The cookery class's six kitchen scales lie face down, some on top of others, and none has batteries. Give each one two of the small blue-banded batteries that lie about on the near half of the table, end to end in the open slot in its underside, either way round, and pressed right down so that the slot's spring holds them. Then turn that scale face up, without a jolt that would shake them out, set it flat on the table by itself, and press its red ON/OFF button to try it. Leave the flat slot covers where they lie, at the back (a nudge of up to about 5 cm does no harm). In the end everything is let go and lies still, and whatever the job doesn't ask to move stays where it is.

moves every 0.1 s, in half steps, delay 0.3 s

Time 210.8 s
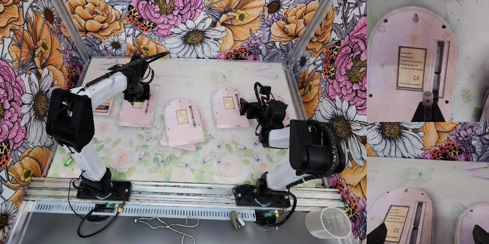C560 R576682386486530594599504513093 L454685390501594534600500499009

L518522531516512499491
L516508529514508499491
L513502521512506497491
L511502515510504497491
L509506510508502498491
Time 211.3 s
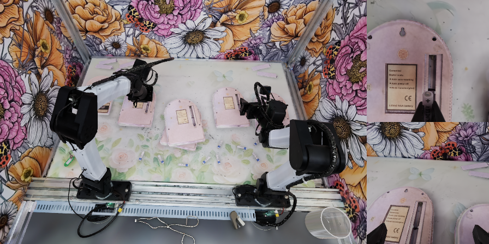C560 R576682386486530594599504513093 L457691394503591541600500492009

L506508506508502500491
L508506506508502498491
L508502508508502498491
L507494512508502498491
L507490516508502498491
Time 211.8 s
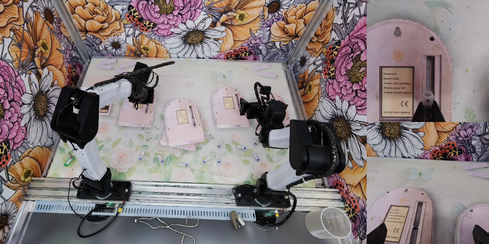C560 R576682386486530594599504513093 L457694394504591542600500491009

L507490514508502498491
L507490512508502498491
L507490512508502498491
L507490512506502498491
L507488512506500500491
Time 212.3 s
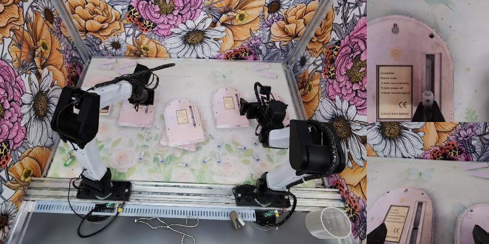C560 R576682386486530594599504513093 L457695394504591542600500490009

L504490508
L504490508
L502492506
L500492506
L500492504
